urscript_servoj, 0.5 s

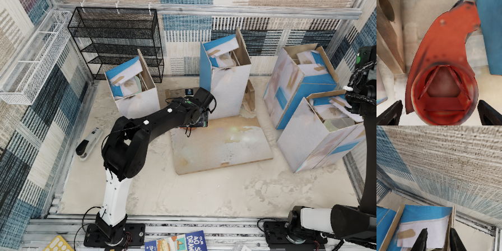R joints -9 74 102 -73 44 43, 255 -466 391, 37 -77 -52, -92 -37 -10, 26. L joints -39 120 95 -42 -22 -37, 422 47 77, 51 6 -86, 5 -100 -4, 92. Camera -138 40 861, 56 1 -83, -1 -100 -2
servoj([-0.1549, 1.2957, 1.7817, -1.2776, 0.7718, 0.7492]) # right
rq_move(184) # right
servoj([-0.6747, 2.0890, 1.6627, -0.7310, -0.3885, -0.6409]) # left
rq_move(3) # left

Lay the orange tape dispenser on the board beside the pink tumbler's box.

servoj([-0.7583, 1.9176, 1.6147, -0.8183, -0.4018, -0.7143]) # left
rq_move(0) # left
